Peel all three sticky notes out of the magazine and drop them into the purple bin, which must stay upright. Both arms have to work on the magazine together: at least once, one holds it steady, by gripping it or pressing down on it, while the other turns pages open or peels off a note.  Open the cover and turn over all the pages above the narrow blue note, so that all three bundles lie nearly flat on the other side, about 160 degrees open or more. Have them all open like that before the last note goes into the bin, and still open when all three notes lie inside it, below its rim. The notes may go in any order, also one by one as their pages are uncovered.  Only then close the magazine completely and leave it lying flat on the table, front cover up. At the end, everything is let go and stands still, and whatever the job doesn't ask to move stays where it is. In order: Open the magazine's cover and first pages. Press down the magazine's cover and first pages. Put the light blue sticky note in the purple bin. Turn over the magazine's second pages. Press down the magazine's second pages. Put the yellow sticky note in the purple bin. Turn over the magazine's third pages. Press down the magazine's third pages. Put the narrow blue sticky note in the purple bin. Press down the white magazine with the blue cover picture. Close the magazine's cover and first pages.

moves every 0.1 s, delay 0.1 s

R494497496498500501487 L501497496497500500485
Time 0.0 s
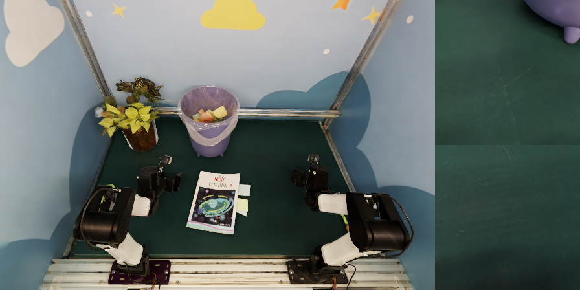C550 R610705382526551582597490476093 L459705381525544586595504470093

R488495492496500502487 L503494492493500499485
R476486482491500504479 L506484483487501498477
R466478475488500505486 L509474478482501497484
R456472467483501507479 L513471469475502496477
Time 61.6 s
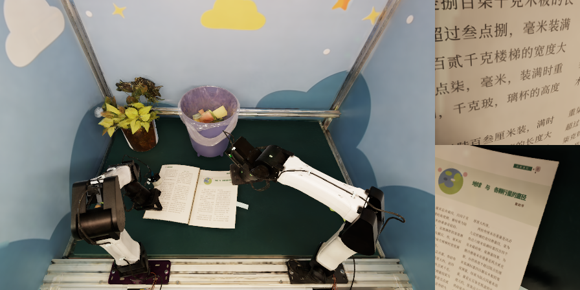C550 R529675352487591540599507515000 L453715340550586492586450491000

R514568442463523485500 L503509499
R514565447468519486500 L503509499
R515562452473516487500 L503509499
R513554464480511488500 L503509499
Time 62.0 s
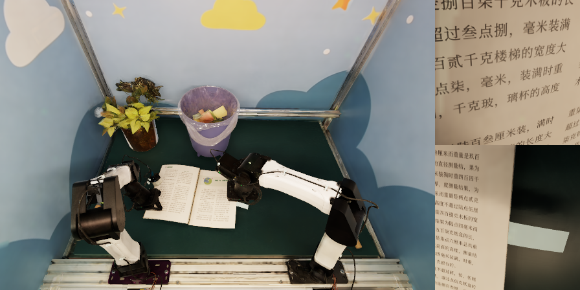C550 R531695338502600509600499492000 L453715340550586492586450491000

R510547475486507489500 L503509499
R508540486491504490500 L503509499
R507537492494502490500 L503509500
R506533493495501491500 L503509499
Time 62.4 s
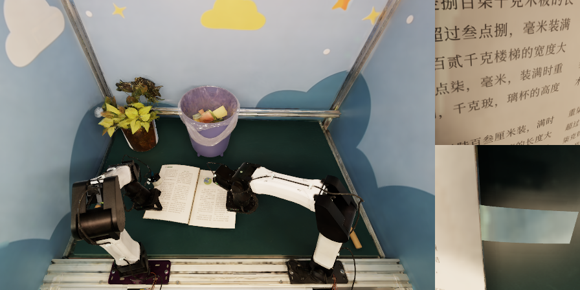C550 R532704334506600502599494488000 L453715340550586492586450491000

R504530493495501491500 L503509500
R501524493495501491500 L503509499
R498521493495501491500 L503509499
R496515494495501492500 L503509499
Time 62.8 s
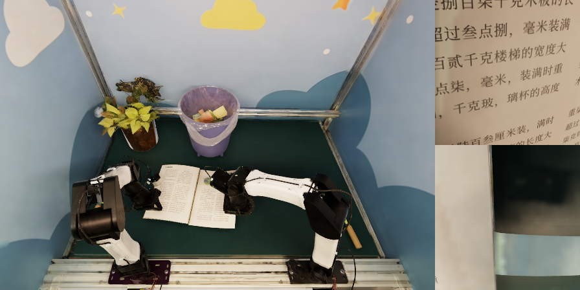C550 R530710334508600501599492487000 L453715340550586492586450491000

R493510495496501493500 L503509499
R493508495497500495500 L503509499
R493508495497500496500 L503509499
R493508496497500497500 L503509499
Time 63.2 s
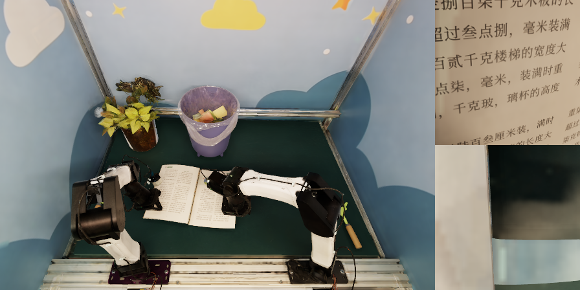C550 R530711334513599500598487487000 L453715340550586492586450491000

R493509495497500498500 L503509499
R493509495497500498500 L503509500
R493508495497500498500 L503509499
R493508496 L503509499
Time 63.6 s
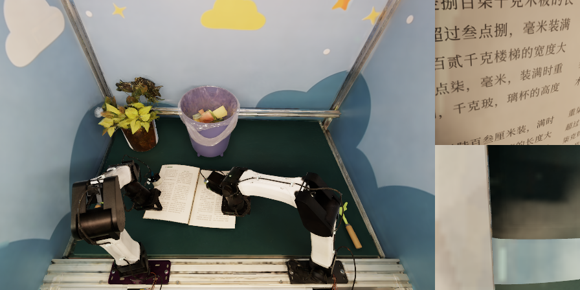C550 R530711334515599500598485487000 L453715340550586492586450491000

R493508497 L503509499
R493506497 L503509499
R492505498499500503500 L503509499
R492505498499500503500 L503509499
